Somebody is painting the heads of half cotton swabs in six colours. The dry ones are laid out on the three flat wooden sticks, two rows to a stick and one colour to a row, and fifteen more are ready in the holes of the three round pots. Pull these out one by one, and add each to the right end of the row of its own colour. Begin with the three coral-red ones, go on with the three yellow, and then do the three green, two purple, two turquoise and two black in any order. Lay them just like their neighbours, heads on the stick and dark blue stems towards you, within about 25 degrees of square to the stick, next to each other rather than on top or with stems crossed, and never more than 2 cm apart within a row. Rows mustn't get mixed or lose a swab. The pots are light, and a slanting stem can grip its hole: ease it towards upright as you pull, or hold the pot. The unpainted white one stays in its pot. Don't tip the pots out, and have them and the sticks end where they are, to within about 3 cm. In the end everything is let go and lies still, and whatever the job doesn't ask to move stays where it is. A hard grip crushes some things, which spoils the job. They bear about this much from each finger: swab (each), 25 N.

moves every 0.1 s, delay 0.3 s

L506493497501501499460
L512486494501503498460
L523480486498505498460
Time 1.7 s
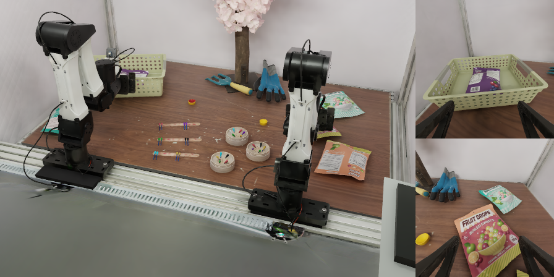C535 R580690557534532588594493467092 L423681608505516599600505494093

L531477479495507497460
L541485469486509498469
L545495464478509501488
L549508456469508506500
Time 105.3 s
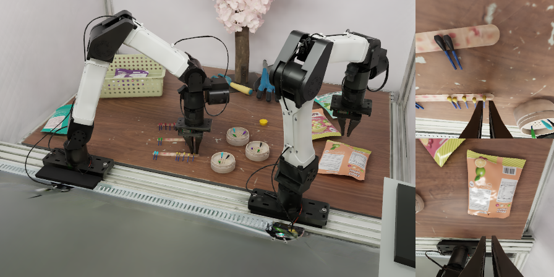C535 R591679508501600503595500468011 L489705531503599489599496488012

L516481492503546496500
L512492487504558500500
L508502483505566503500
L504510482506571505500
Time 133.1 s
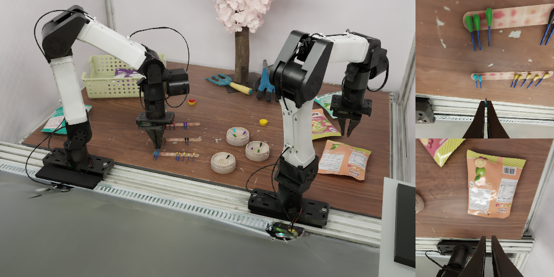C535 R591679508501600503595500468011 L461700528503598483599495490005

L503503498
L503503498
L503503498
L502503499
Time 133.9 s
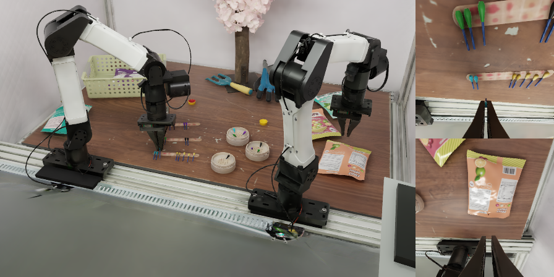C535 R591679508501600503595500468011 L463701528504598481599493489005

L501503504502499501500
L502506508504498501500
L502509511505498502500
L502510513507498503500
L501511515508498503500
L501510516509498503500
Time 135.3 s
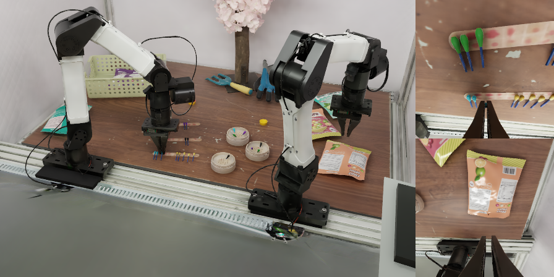C535 R591679508501600503595500468011 L464707532500599488599498489005

L499500505503498501500
L499500504502498501500
L499500504502498501500
L499500504
L499500504
L499500503
L500500502
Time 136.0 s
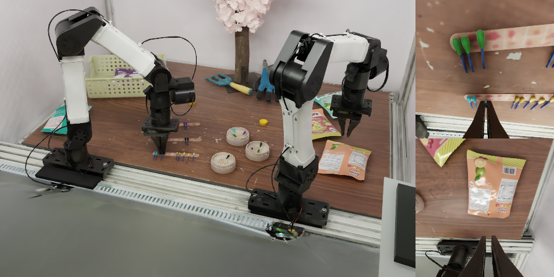C535 R591679508501600503595500468011 L464708532500599488599499489005

hold
hold
hold
L500500500500501500506
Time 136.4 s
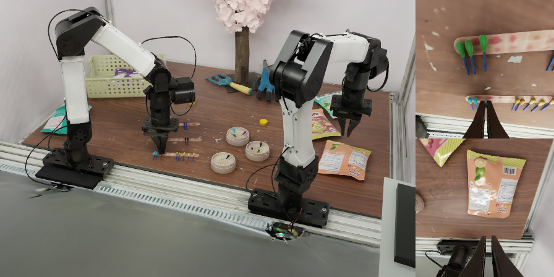C535 R591679508501600503595500468011 L464708533500599490600499490005

L500500500500500500506
hold
hold
hold
hold
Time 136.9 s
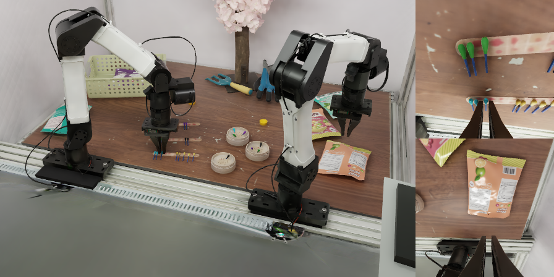C535 R591679508501600503595500468011 L463708533499600490600500491009

L504493500500501497500
L506487501501501494500
L512474502503501488505
L518461503505501482505
L529452501506509480500
L538450497507517480500
L552466490507535489500
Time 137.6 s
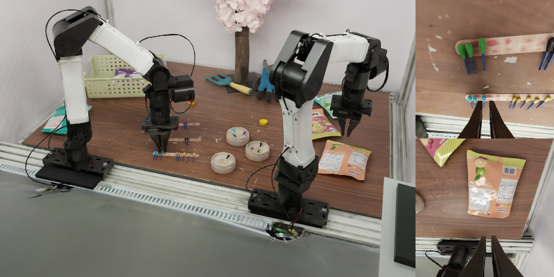C535 R591679508501600503595500468011 L465705534504600492599495491013

L560481482507551497500
L563494479510561503500
L559500479512566504500
L552498479513568502500
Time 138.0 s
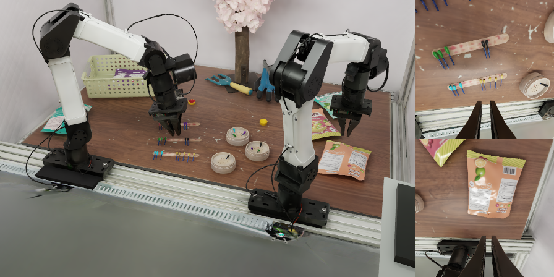C535 R591679508501600503595500468011 L480691532520598495592480466014

L551494481514569500500
L546496484513565500500
L540499485512561500500
L528507488510551500500
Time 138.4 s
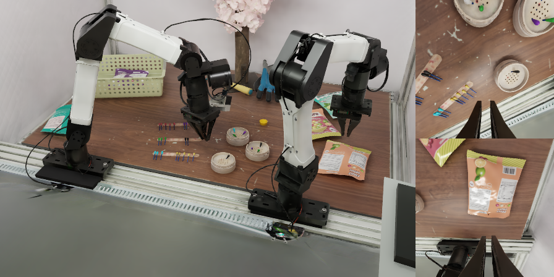C535 R591679508501600503595500468011 L498692526515599495560487421014

L519514490508543500500
L511515493505529499500
L510512495503519498500
L509505495502511497500
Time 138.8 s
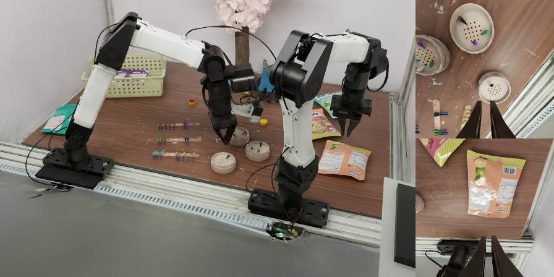C535 R591679508501600503595500468011 L511693522513599498510496401014

L508503495501507496500
L506503495501505497500
L505503494500504498500
L504502494500504498500
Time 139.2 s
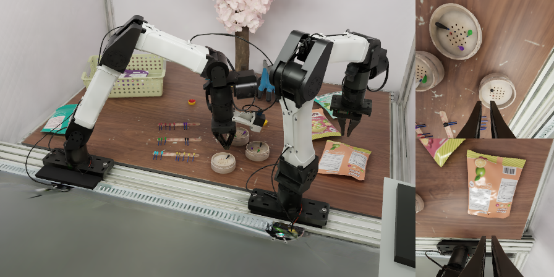C535 R591679508501600503595500468011 L511696522511599499493500400014

L504502494500503498500
L503502494
L502502496
L501501498
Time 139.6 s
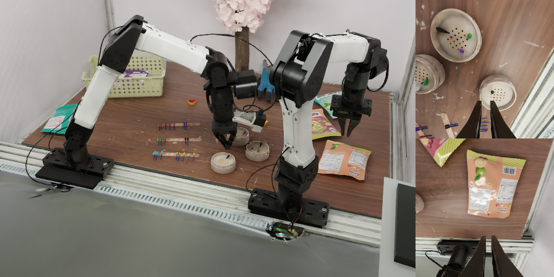C535 R591679508501600503595500468011 L512696522513599499491500400014

hold
hold
hold
hold
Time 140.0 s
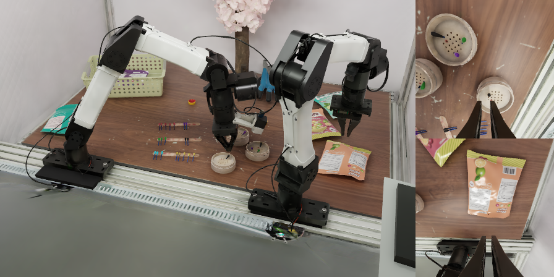C535 R591679508501600503595500468011 L513697521514599499489501401014

L501500498498501500500
L502500496497501499500
L502503496497501500500
L501505495497501501500
L500509496497501502500
L499512497497501503500
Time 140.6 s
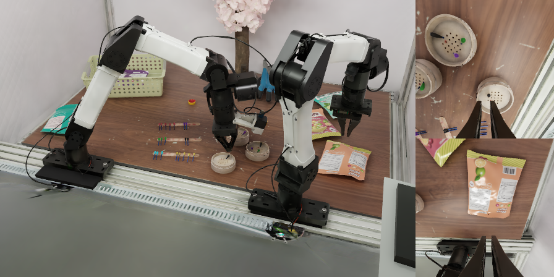C535 R591679508501600503595500468011 L513697521514599499489500401014

L499513497498501503500
L498513498498500503500
L498510499499500503500
L498508500
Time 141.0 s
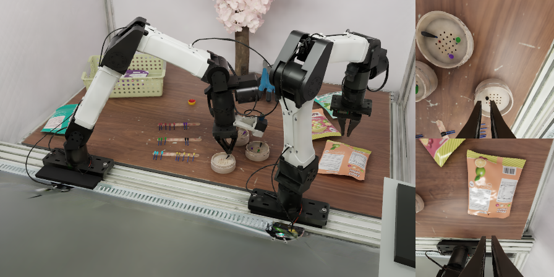C535 R591679508501600503595500468011 L513700520512599497488498401014

L498506500
L499504500
L499503500
L499503500
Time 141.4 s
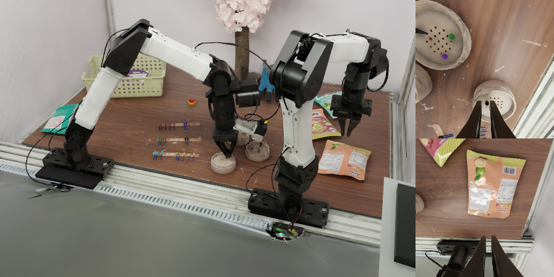C535 R591679508501600503595500468011 L512702520511599497488498401014

L499503500
L499503500
L499502500
hold
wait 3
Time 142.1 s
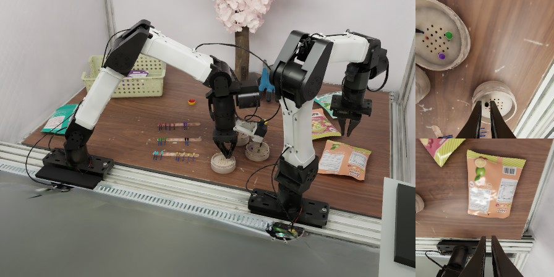C535 R591679508501600503595500468011 L512702520510599497487498401014

L500499500500500501492
L500499500500500501492
hold
L502498500
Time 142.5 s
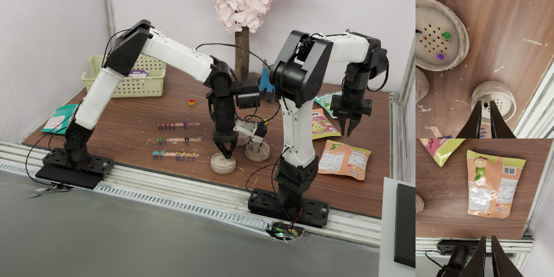C535 R591679508501600503595500468011 L512703520510599496487497401012

L506497500500500496500
L509495499500500493500
L510494499500500489500
L509493499499500486500
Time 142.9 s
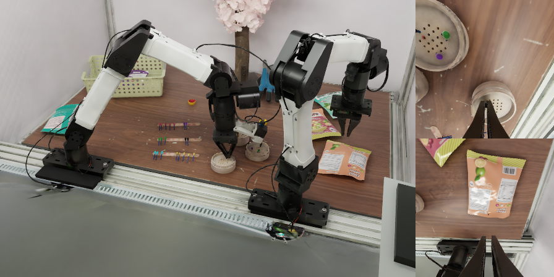C535 R591679508501600503595500468011 L512703520509599496487497401005

L508492499499499483500
L507491499498500482500
L506490498498500484500
L504489498498500485500
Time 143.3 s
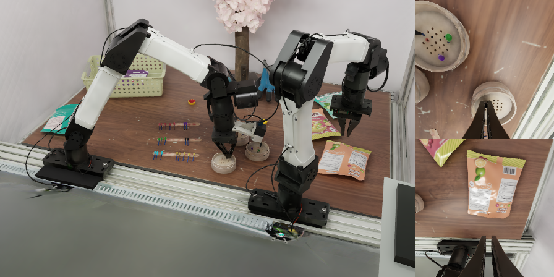C535 R591679508501600503595500468011 L513703520515599496487498401005

L504487498498500489500
L503485498498500491500
L505482499498500493500
L505478499499500494500
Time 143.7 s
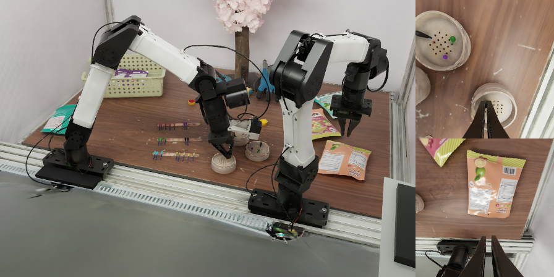C535 R591679508501600503595500468011 L512703519526596495487499401005

L506475500499500494500
L507472501500500494500
L508472501500500494500
L508474501500499493500
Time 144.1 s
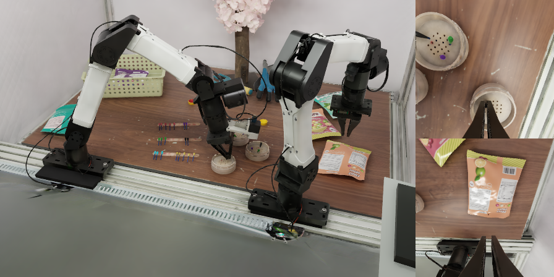C535 R591679508501600503595500468011 L512703519527596494487497401005

L507476501500499494500
L506478501500499494500
L506478501500499494500
L507478501500499493500
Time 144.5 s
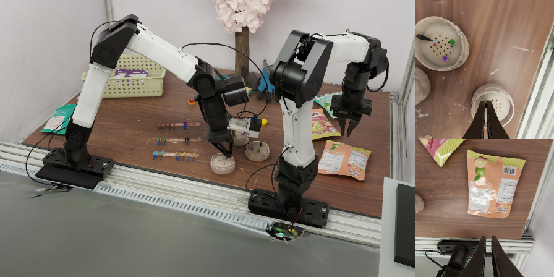C535 R591679508501600503595500468011 L513701518527596493486497401005

L506481501500500494500
L505486501500500495500
L504495501
L502501501
